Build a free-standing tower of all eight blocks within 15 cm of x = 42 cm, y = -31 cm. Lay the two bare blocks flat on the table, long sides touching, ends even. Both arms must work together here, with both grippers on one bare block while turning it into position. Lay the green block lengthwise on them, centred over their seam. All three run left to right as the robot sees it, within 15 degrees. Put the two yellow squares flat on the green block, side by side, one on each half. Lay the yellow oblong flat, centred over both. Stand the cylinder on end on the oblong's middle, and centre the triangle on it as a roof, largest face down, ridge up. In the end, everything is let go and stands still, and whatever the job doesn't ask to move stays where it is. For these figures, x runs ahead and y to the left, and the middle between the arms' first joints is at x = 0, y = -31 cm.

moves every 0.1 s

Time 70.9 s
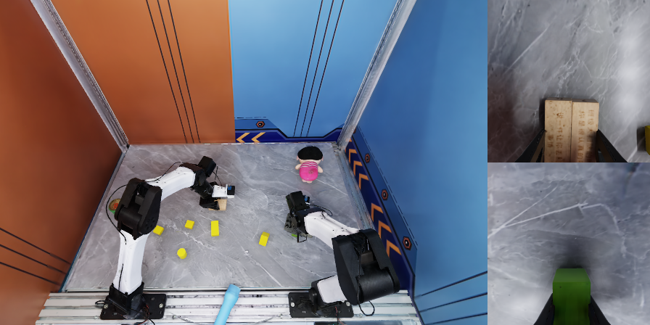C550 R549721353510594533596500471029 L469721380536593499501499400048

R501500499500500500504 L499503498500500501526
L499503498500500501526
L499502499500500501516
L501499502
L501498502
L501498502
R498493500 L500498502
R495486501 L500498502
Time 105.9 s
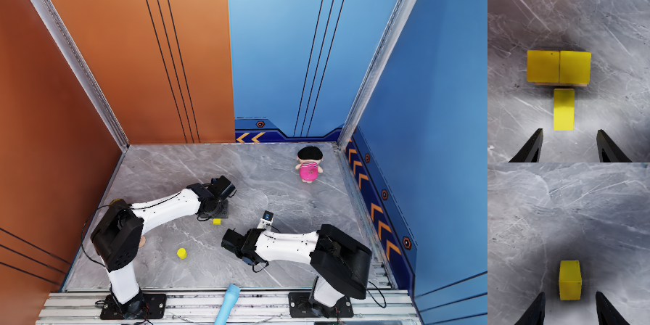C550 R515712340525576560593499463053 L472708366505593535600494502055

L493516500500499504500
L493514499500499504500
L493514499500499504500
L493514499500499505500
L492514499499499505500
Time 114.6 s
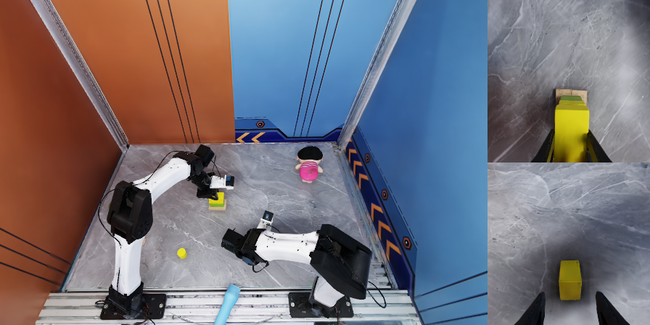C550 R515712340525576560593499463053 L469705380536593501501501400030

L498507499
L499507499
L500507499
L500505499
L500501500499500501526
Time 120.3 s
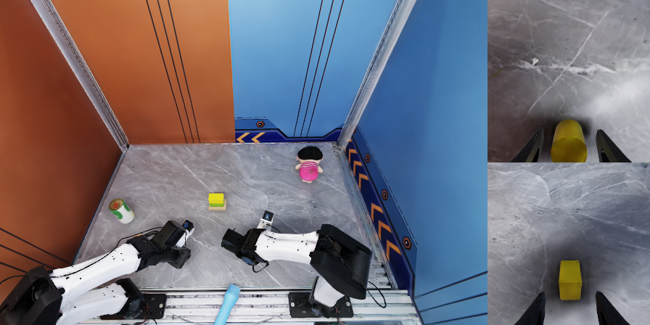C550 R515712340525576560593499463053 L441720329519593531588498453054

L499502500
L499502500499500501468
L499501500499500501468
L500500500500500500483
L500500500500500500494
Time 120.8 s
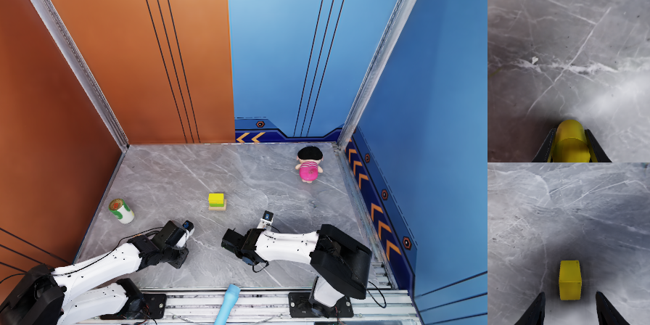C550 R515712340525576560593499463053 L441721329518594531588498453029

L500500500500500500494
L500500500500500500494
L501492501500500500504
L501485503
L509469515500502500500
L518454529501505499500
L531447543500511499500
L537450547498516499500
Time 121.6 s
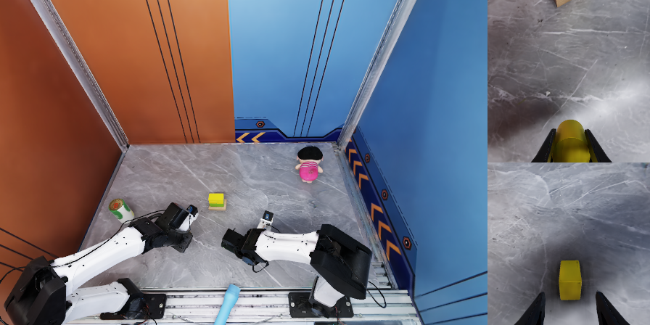C550 R515712340525576560593499463053 L447707341519593532587499451029

L540459548497520499500
L542463548497521499500
L542470551498520498500
L544474553498519498500
L539483551499515498500
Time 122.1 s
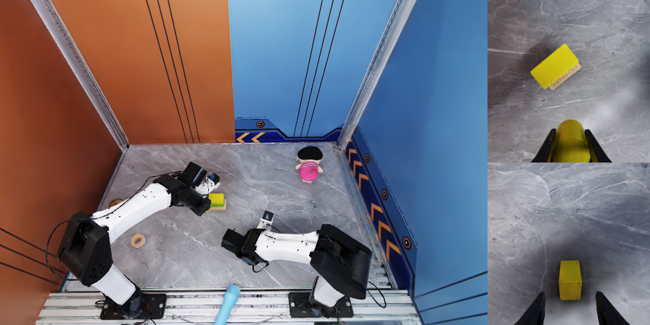C550 R515712340525576560593499463053 L464695367526592528576499435029

L535488547500513498500
L525496535500509498500
L518501528501505498500
L509506515500503499500
L505509508500502499500
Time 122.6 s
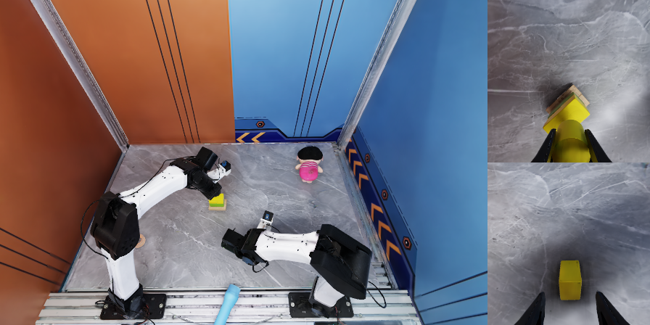C550 R515712340525576560593499463053 L471696381527592527572499430029

L503506504501501499500
L502504503501501499500
L502503501
L502503500
L502502500
L502502500
L502502500
L502503500
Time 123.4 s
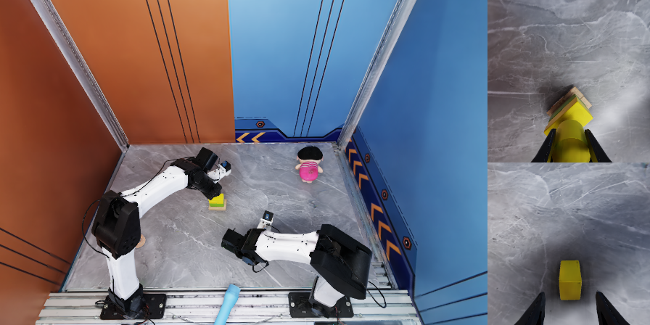C550 R515712340525576560593499463053 L471697382527592528572500430029

L502502500
L502502499
L501501499
hold
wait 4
R502508503 L500503500499500500500
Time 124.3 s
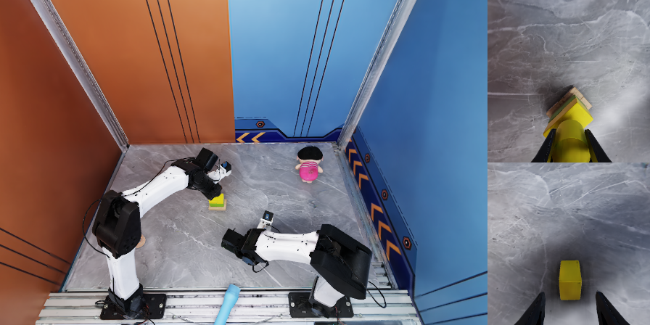C550 R515712340525576560593499463053 L471698382528592527571499430029

R503516505 L498506500498500501500
R504526507 L497509501
R505533509499499499500 L497510501498500502500
R503528509 L497508501
R499520508 L498505501
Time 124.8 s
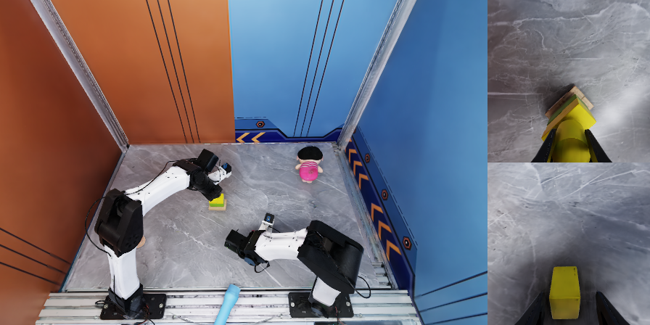C550 R517720342526576559593497463053 L471701382527593525571499430029

R496511506 L498503501
R497508503 L499502501
R500507501 L499502501
R502507500 L498502500
R503507499 L498502500
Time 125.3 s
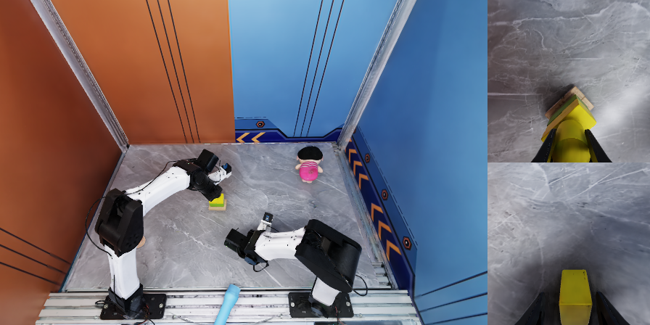C550 R515721344524576561593500464053 L471701382527593525571499429029

R504507499 L498501500
R503506498499500499467
R501503499499500500467
R500501499499500500483
R499501499499500500493
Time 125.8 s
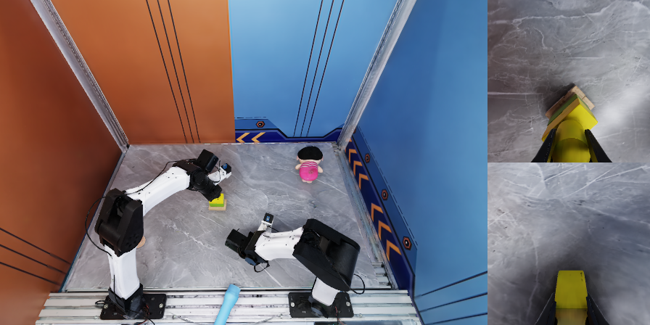C550 R516722344525576560593499464028 L470701382526593525571499430029

R500501499499500500493
R500501500499500500493
L500500500499499501525
L500500500499499501525
L500500500500499501515
L500497501
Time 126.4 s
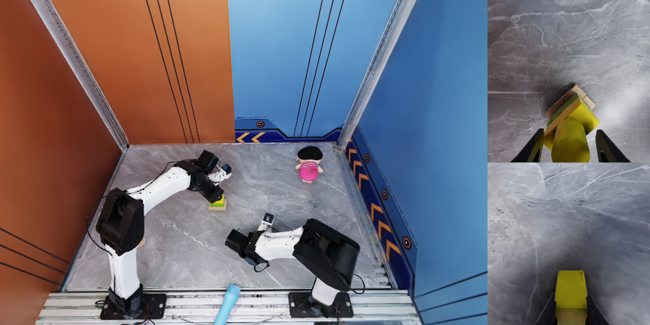C550 R516722344525576560593499464028 L470703382525594524571499430053

L501496501
L502496501
R497490501500500502490 L502496500
R495479502501499503490 L502497500
R484463510502488503490 L502483500503500497500
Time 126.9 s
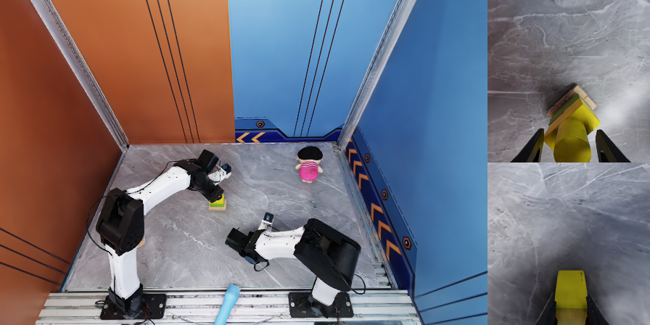C550 R516722343524577559593498464028 L470702382525594525572500430053

R473448518503477502490 L502468501506500495500
R455440527506458503490 L502456500509501494500
R443439530507443502490 L502445500512501492500
R435446528507431502490 L496450496510501493500
R427449526509425502490 L491461492506502496500
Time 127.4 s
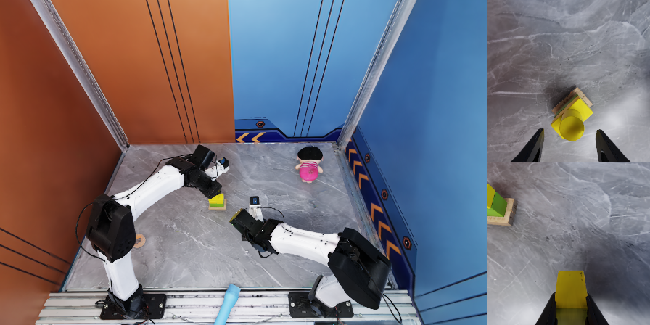C550 R504706351489579560599501517028 L470690382529590532572502430053

R429452523509425503504 L473476487503504497500
R433452519509428505500 L456486484501506496500
R440457517509431506490 L437491480502506495500
R444462515508434506490 L431491479504507493500
R448468513506436506490 L439493479504507493500
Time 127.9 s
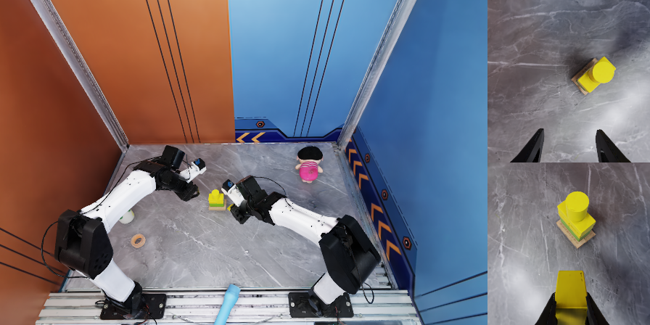C550 R487696361451578538563502577028 L450687377531589532573500431053

R451471511504438506490 L449494480503507493500
R453473515504444507490 L465497484502506495500
R454474518504450507490 L474499486501505496500
R461481520505466506504 L485499490501505497500
R468488520505479504500 L490498494502504497500
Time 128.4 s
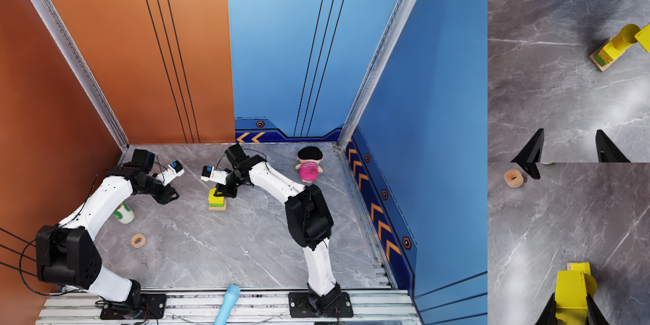C550 R469690376434575504507500600028 L431687374534588534573498432053

R482496511504490502490 L496498496502504497500
R490500509504496501490 L498497497502503498500
R496500503502499501490 L501498496502503498500
R498499502502500500490 L502498496502503498500
R498497502 L502498496502502497500
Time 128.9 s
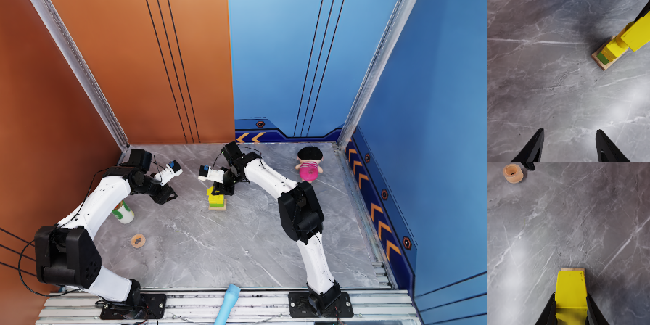C550 R466693379435576501500499600028 L429686374534588534573499431053

R498497502 L502498496501502497500
R498497502 L502498496501502497500
R498496502 L502498496501502497500
R498496502 L502498496501502498500
R498496502 L502497497
R498496502 L502497499
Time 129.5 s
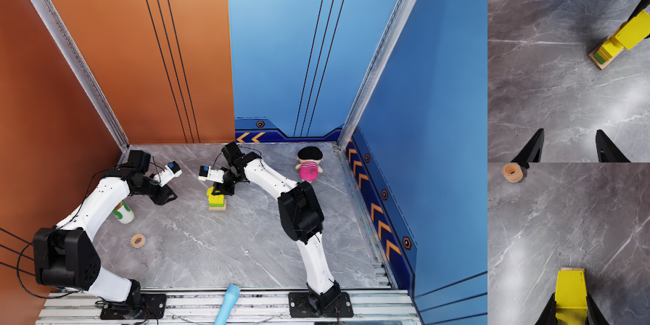C550 R466693379435576501500499600028 L430686373536587534572497430053

R497496502
R497496502
R497496501
R497496501
R497496500
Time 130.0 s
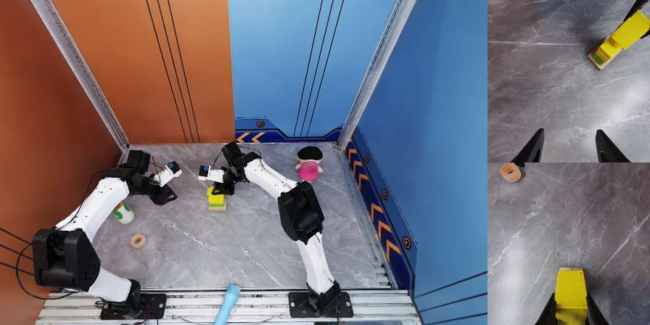C550 R466693380435576502500498600028 L430686373537586534571497430053

R498497500
R499497500
R500497500
R500497500
R500498500
R500497500
R500497500
R500498500
R500498500
R500498500
R500498500
R499498500
R499498500
R501500500
R503502502500500500504
R503505501499500500490
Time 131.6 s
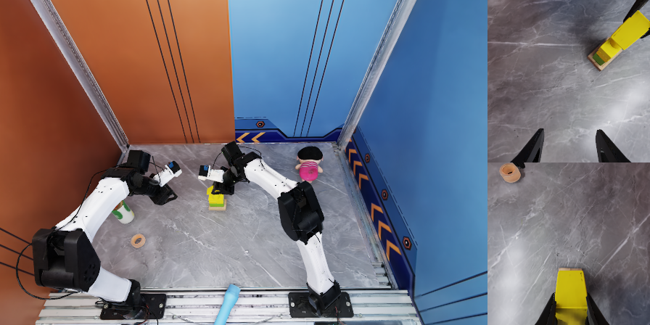C550 R466693380435576502500497600028 L430686373537586535571498430053

R503507501499500499493
R503507501499500499493
R503508501499500499493
R503508501
R503507501
R503507501
R503508501
R503507501
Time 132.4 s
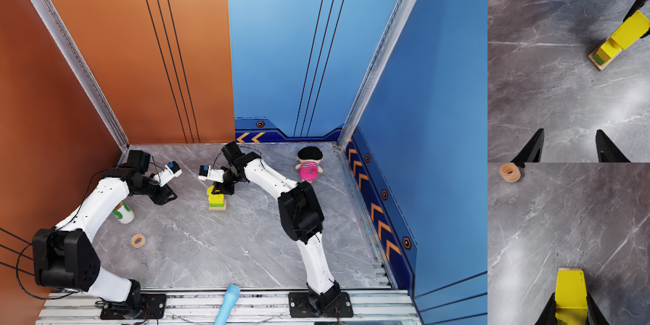C550 R466693380435576502500497600028 L430686373537586535571498430053

R502507500
R502507500
R501507499
R501507498
R500506499
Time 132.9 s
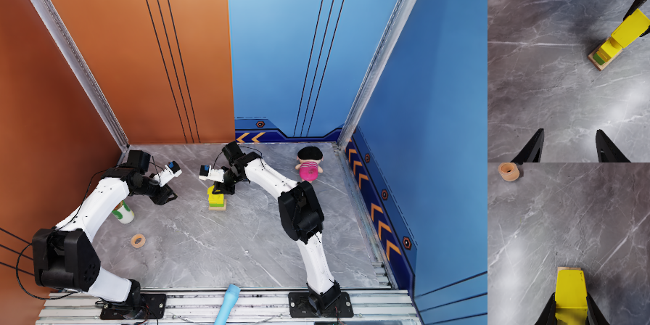C550 R467694381435576502500497600028 L430686373537586535571498430053

R500505499498500499525
R500503499499500500525
R500500499499500500516
R500498499
R500498499
R500497499
R500483499503500502500
R500468499506500504500
R501457498508500506500
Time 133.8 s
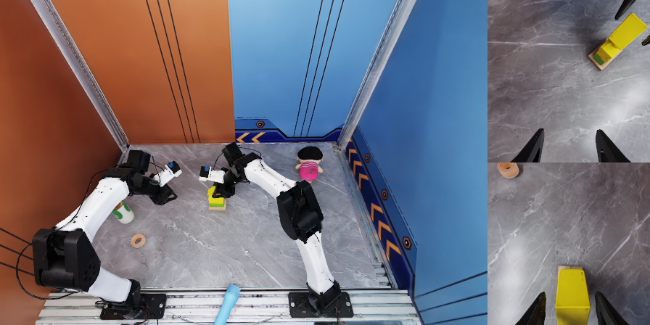C550 R467694380435576502500498600052 L430686373537586535571498430053

R501446497510500507500
R509452495508500505500
R516465494504500501500
R540486487499504492500
R561501480495508485500
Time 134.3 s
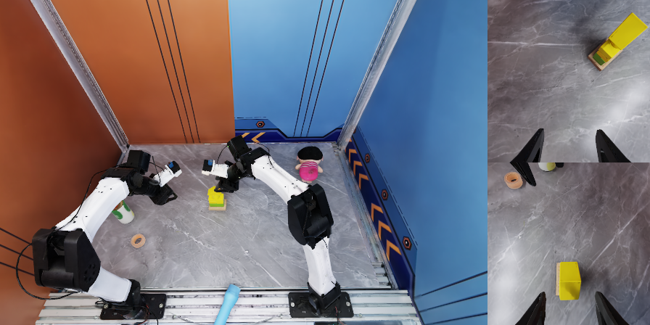C550 R473684379435576507502493600052 L430686373537586535571498430053

R570506475493511481500
R568504477494513480500
R549501483497509485500
R536502486498506489500
R521500491499503494500
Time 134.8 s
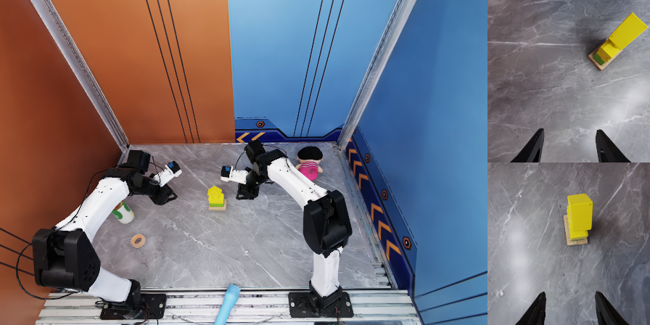C550 R493687373450587507514500599052 L430686373537586535571498430053

R513498495500501498500
R508494497
R506493497501500501500
R504492496
R502492495
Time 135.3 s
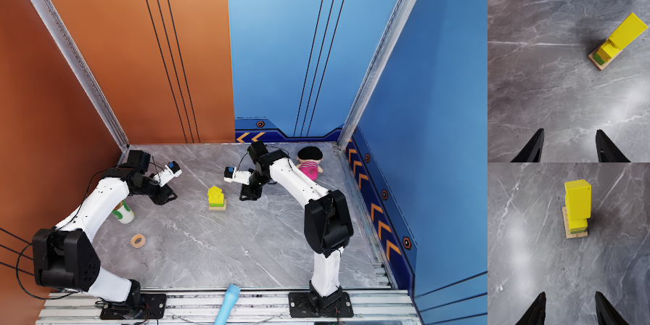C550 R495689373452587507515501599052 L430686373537586535571498430053

R501491495
R500490496
R500491497
R500494497
R500499497
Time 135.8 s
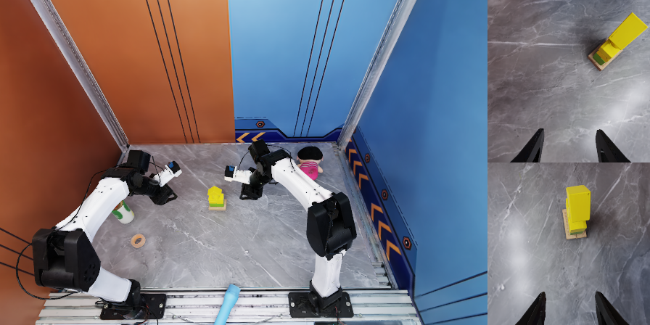C550 R496686373451587509515499599052 L430686373537586535571498430053

R500502498
R500502498
hold
hold
hold
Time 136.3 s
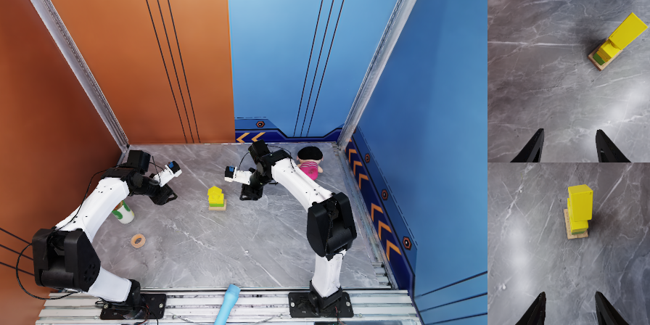C550 R496686372450587508515499599052 L430686373537586535571498430053

hold
hold
hold
hold
hold
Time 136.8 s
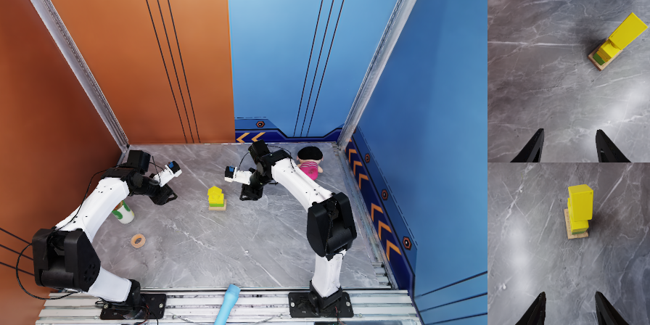C550 R496686372451587508515500599052 L430686373537586535571498430053

hold
hold
hold
hold
hold
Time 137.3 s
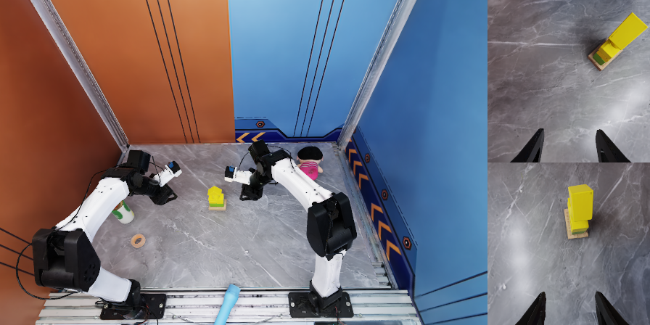C550 R496686372451587508515500599052 L430686373537586535571498430053

done
